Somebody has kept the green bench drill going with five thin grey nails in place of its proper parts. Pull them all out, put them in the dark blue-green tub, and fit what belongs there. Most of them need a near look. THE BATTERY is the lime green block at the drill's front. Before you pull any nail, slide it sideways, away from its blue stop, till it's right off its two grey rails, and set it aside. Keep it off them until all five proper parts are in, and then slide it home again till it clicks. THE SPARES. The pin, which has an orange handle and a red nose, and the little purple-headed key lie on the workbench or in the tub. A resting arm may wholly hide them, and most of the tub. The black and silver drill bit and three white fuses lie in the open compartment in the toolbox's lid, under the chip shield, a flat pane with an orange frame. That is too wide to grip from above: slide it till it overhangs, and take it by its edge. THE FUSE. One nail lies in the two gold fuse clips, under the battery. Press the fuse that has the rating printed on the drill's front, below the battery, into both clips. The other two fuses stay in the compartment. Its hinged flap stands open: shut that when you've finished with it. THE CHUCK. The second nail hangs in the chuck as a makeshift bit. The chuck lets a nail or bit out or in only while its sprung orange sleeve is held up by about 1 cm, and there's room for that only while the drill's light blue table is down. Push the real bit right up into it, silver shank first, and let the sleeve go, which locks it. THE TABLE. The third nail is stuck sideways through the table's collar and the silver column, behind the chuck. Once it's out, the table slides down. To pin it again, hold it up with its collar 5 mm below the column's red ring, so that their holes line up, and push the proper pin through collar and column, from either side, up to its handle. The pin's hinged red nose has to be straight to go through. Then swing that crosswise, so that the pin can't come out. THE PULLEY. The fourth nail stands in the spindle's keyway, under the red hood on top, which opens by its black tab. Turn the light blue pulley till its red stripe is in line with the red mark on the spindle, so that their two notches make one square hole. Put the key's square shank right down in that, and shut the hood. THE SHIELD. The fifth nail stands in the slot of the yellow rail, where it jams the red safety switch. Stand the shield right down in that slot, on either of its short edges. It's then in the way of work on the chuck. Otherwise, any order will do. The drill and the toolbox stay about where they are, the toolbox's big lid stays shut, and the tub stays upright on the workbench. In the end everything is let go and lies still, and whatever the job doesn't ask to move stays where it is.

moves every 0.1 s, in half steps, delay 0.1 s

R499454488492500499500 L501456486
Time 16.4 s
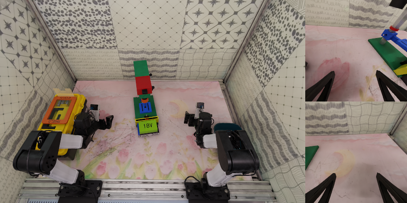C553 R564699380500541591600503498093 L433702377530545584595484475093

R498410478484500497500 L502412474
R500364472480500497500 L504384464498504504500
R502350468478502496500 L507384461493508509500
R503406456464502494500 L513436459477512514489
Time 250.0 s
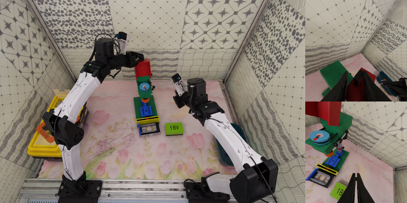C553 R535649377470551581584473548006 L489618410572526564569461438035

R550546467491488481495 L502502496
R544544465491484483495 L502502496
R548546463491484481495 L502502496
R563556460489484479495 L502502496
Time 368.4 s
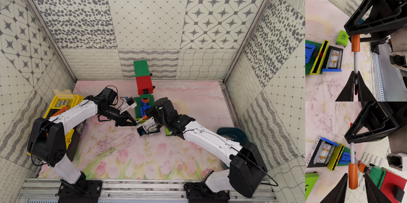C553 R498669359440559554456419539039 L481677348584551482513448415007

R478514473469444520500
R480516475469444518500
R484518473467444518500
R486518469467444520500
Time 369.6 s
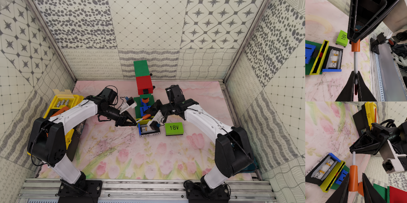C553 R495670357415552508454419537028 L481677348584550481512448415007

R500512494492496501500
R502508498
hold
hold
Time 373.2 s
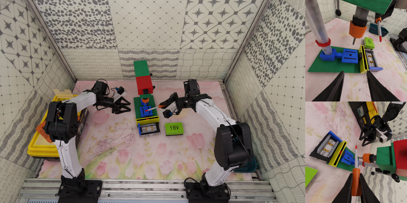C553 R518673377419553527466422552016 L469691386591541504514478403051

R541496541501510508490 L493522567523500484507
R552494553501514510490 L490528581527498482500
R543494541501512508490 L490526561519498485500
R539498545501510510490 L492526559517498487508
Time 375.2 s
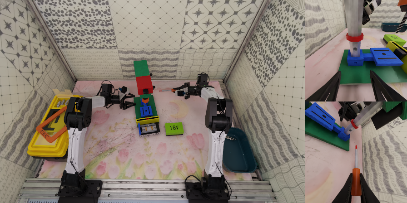C553 R536696420412533533496425566016 L473708410595527515515500401065

R452516497499484512490
R458510495499486510490
R466508498501488510490
R465512492499488508490
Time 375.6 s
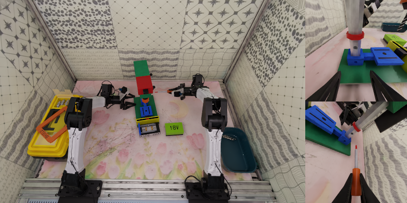C553 R530697421409530528495425566016 L473708410595527515515500401065

R467514488499490508490
R467512488498490506490
R475510490498492506490
R477512490498492506490
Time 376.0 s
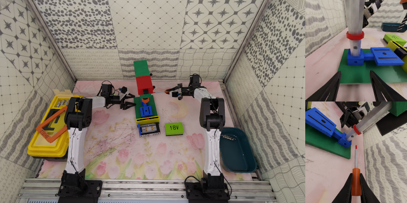C553 R526698420408529525494425566016 L473708410595527515515500401065

R477512492498492506490
R477514490498492504490
R473514490496490504490
R475512490498492504490
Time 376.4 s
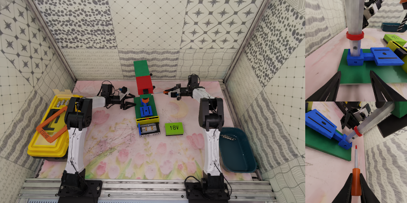C553 R524699420407529524493425566016 L473708410595527515515500401065

R481510491498492504490
R489512489498494504490
R491512491498494504490
R493512490498494504490
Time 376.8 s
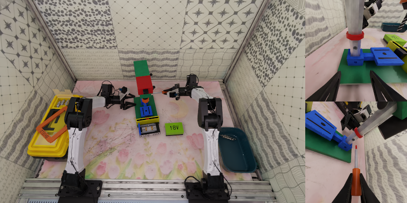C553 R522698420407529523493425566016 L473708410595527515515500401065

R493512490498494504490
R493510492498496504490
R494506494
R496502496
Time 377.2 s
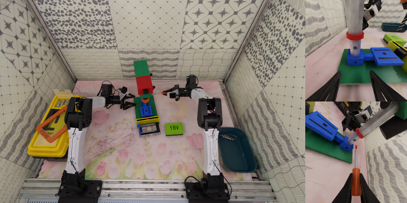C553 R522700419406528521493425566016 L473708410595527515515500401065

R498502496
hold
R502504498
R500504498
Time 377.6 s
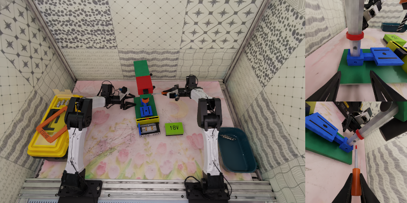C553 R521700419406527520493425566016 L473708410595527515515500401065

hold
hold
hold
hold
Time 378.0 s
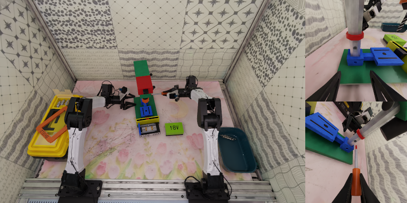C553 R521700419406527520493425566016 L473708410595527515515500401065

hold
R500498500500500500505 L514506503
R498498500 L528508506
L539512507
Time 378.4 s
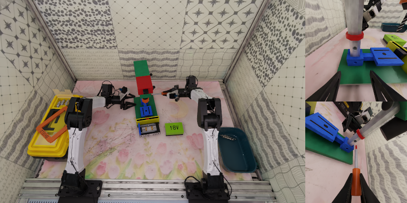C553 R521700419406527520493425566017 L475708409595526514514499401065

R496498500 L539512513
L529506520
L520500527506492502500
L514496531506492502500
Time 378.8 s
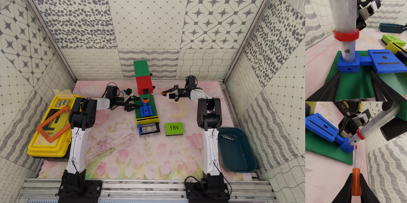C553 R521700419406527520493426566017 L481711407596526510512496401065

L514496531506492502500
R498498500 L514498529506492504500
L518500525506492504500
L518498523508494503500
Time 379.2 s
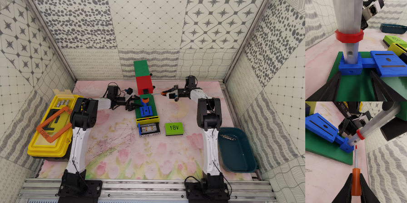C553 R521700419406527520493426567017 L482711409596526512513496401065

R496496502502498498500 L515496521508496501500
R496496502 L515496521510496503500
R496496502 L515496519508496503500
R498496502 L507496518506496502495
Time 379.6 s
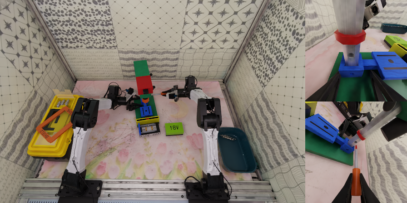C553 R520700418406527519492426567017 L484711409596526512513497401065

R498498504 L503496516506496502495
R500498504 L501496514506496502490
R500496504 L501498510504496502490
R500498504 L499498508502496502490
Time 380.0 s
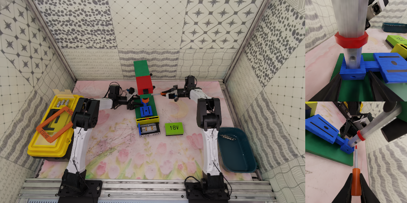C553 R520700418406527519492426566017 L484711411595526514515499401054

L498498504500498500490
L500498502500500500490
R500504502 L500498498500502498490
R500506500 L500498498500502498495
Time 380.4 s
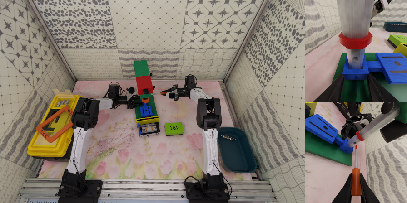C553 R520699419406527519492425566017 L484711412595527515516500401048

R500506500 L500498498500502498495
R500506500 L500498498500502500495
R500504500 L500498498500502500505
R500504500
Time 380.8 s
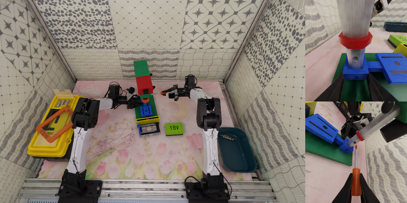C553 R520699419406527520492425566017 L484711412595527515516500401048

R500504500
R500504500
hold
hold
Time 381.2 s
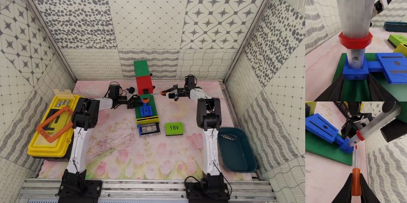C553 R520700419406528519492425566017 L484711412595527515516500401048

hold
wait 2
L500484498
L500470498
L500458498
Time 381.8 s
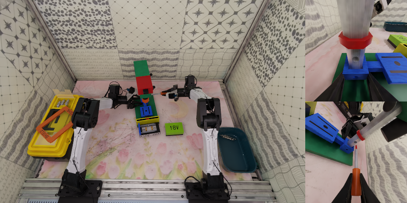C553 R520700419406528519492425566017 L484711412595527515516500401048

L500444498
L500432500
L500418500
L500418498
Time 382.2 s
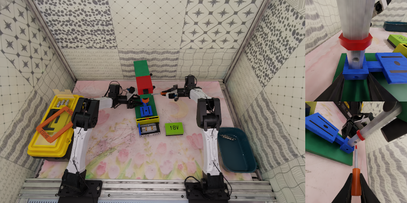C553 R520700419406528519492425566017 L484710412595528514515499401048

L500422498
L500432500
L500440500
L500440500
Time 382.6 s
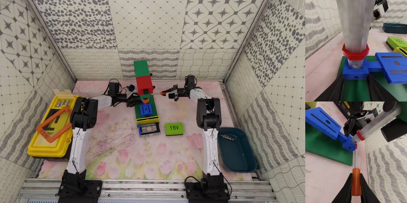C553 R520700419406528519492425566017 L484706412595528514515499401048

L500438500
L500438500
L500440500
L500442500
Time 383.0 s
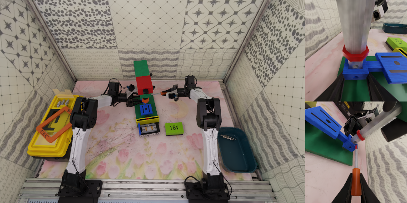C553 R520700419406528519492425566017 L484706412595528514515499401048

L500444500
L500450500
L500466500
L500486500
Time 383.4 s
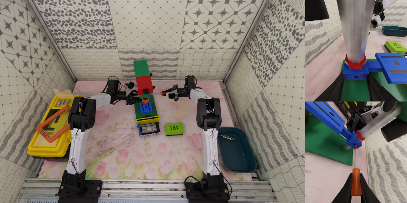C553 R520700419406528519492425566017 L484699412595527514515499401048

hold
L500506500
L500506500
L500506500
L500506500
L500506500
L500504500
L500504500
L500506500
L500504500
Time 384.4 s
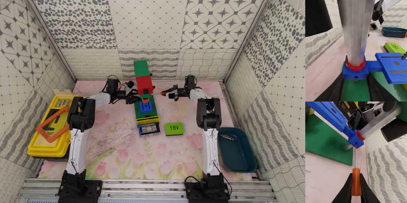C553 R520700419406528519492425566017 L484698412595527514515499401048

L500506500
L500508502
L500510502
L500512502
L500512502
L500512502
L500512502
L500512500
L500512502
L500512502
L500510500
L500510502
L500510502
L500510500
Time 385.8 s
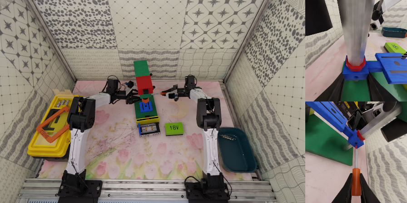C553 R520700419406528519492425566017 L484699412595527514515499401048

L500506500
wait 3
R502502500
R502504500
R502504500
R502504500
R502504500
R502504500
R502504500
R502504500
R502504500
hold
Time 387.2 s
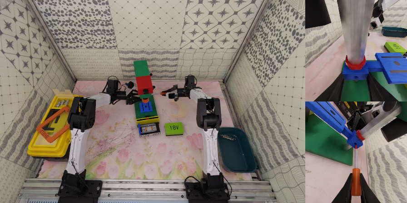C553 R520700419406528519492425566017 L484699412595527514515499401048

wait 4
R496500498
R492500497498498502500
R488500495
R485500493
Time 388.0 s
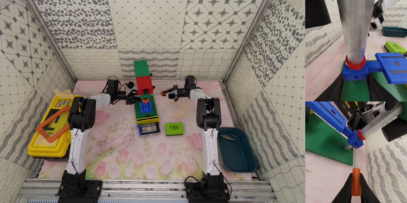C553 R520700419406528519492425566017 L484699412595527514515499401048

R483500491498496500500
R481502489
R485502491
R491502493
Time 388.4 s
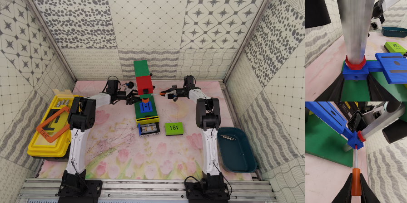C553 R518700418406527518491425565017 L484699412595527514515499401048

R496502494
R496500496
R496502496
R496502496
R496500496
R498500496
hold
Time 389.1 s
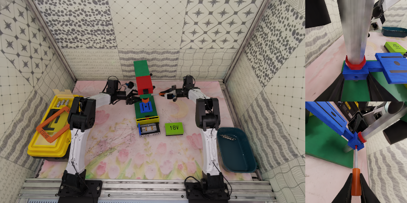C553 R517700418405528518490425566017 L484699412595527514515499401048

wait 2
R498498500
R494498500
R490498501502500498500
R486496501
R482496501
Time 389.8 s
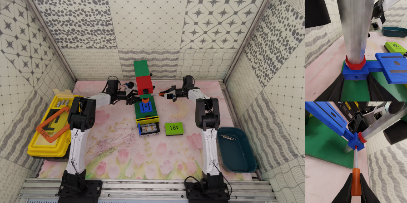C553 R517701418406528517490426566017 L484700412595527515515500401048

R480494501504498498500
R480494501
R480494501504498496500
R480496499
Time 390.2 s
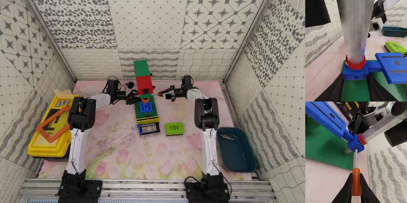C553 R514700418406528517489425566017 L484700412595527515515500401048

R480498497504498498500
R482498497
R480498495504496498500
R482500495
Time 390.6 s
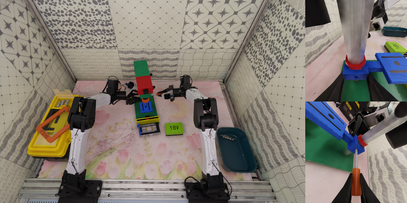C553 R513700417406529516488425565017 L484700412595527515515500401048

R484498495
R486498495
R486498495
R486500495
R486498495
R488500495
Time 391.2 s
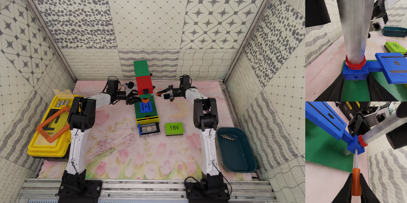C553 R513700418406529516488425565017 L484700412595527515515500401048

R488500495
R488500495
R488500495
R490500495
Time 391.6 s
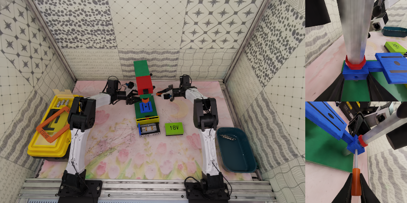C553 R513700418406530516488425564017 L484700412595527515515500401048

R490500495
R490500495
R490500497
R492500497
R492500497
R492500497
R492500497
R492500497
R492500497
R492500497
R492500497
R483500489498496506500 L500498500
R473500484497492510500 L500496502
R460498475497488512500
R446494468497484514500
R448494468497484512500
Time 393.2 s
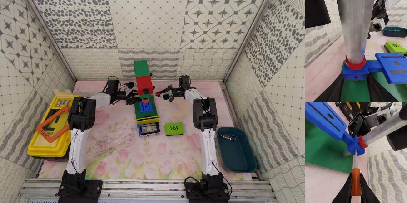C553 R508700417405528515487423563017 L484699412595527514515500401048

R464498470493488511500
R472500474493490511500
R466500472493490511500
R460498471493490509500
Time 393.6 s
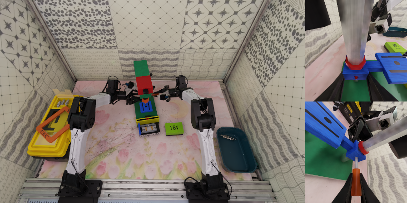C553 R506700416405527514488423563017 L484699412595527514515500401048

R458498471495490508500
R454498469494490506500
R450496469494490506500
R454496469494490504500
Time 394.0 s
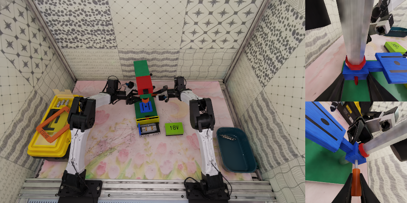C553 R503700416404526514488423563017 L484699412595527514515500401048

R454496469494490504500
R452494467496490504500
R454494467498490504500
R458494469496490506500
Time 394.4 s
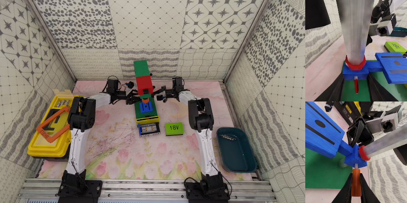C553 R500700415404526514488423563017 L484699412595527514515500401048

R462494469496490506500
R464494468494490504500
R462494469494490504500
R458494467494490504500
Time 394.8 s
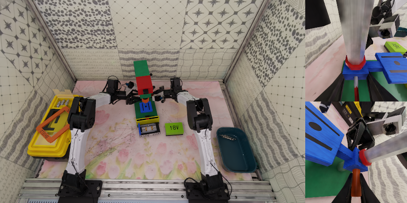C553 R498700415404526514488423563017 L484699412595527514515500401048

R452494465496490504500
R450492465496490504500
R448492466496490504500
R448492466496490502500
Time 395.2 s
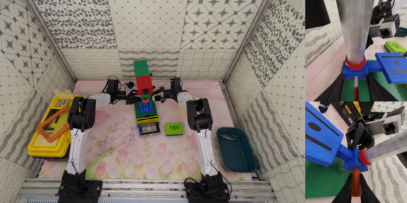C553 R498700415404525514489424564017 L484699412595527514515500401048

R448492466498490502500
R458494473498492502500
R466494478498494500500
R473496482500496500500
R477496486500498500500
R481498489500500500500
R485498491
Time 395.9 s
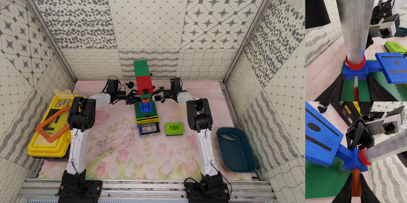C553 R498700415404525514490424564017 L484699412595527514515500401048

R490498495500502498500
R494498498498504498500
R494500498
R494500498
R494498498
R494498498
R494500498
R494498498
R494498498
R494498498
R494500498
R494500498
R494500498
R494498498
R494498498
R494498498
R498500500500502498500 L500502500
R502500502 L500504500
L500508500
L500510500
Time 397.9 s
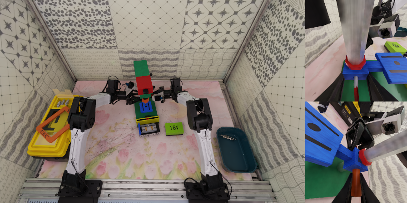C553 R498700415404525514490424564017 L484699412595527514515500401048

L500512500500500500514
L498516500500500500513
L498516500500500502508
L498524494
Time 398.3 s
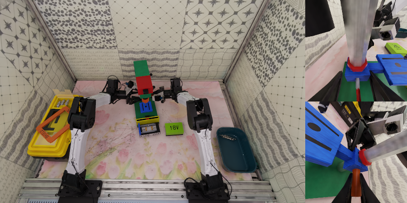C553 R498700415404525514490424564017 L484698413595525516516501401060

L481528489
L469532486
L467532484496502504500
L463532481494502504500
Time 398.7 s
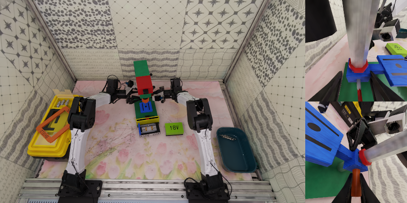C553 R498700415404525514490424564017 L484697413596525516516502401060

L458532479494502504500
L456532479494500504500
L458528479
L467522480
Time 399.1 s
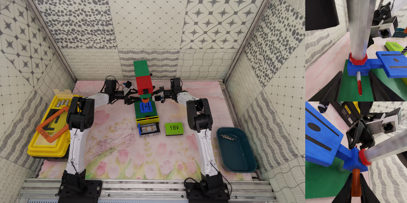C553 R498700415404525514490424564017 L480700413595525516517500401060

L475514480510502505500
L478512477521504507500
L484508477533504508495
L487496483545504509495
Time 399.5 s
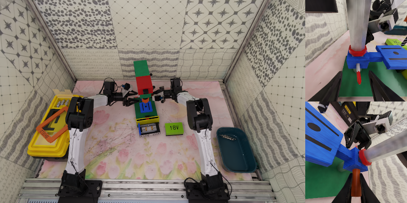C553 R498700415404525514490424564017 L478703411595526517516504401058

L489484489555502510494
L490478495561500512500
L490478499563500514495
L490480499563498514500
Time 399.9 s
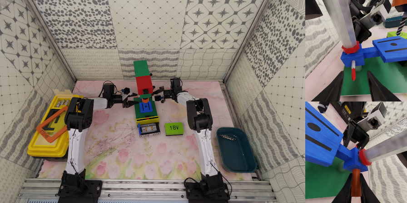C553 R498700415404525514490424564017 L478703411595524521515526405051

L490484499561498516495
L490486497559498516500
L492484499561498516495
L492484497561498514500
